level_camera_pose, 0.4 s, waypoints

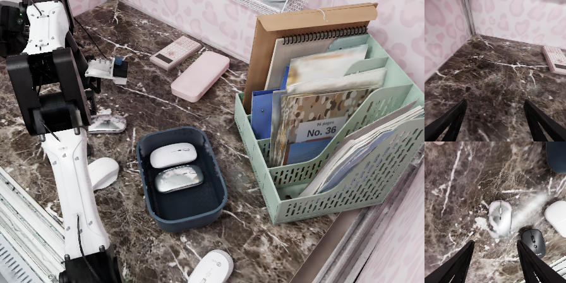R -281 601 658, 19 98 3, 5 2 -100, 67. L -433 616 919, 42 48 77, 89 -7 -44, 89. Camera 691, 1 75 66, 100 -1 0
R430650414519598503505502400067 L392654480542548577589493456089

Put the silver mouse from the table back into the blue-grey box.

R430656413508600496504495400076 L392654480542548577590493456089
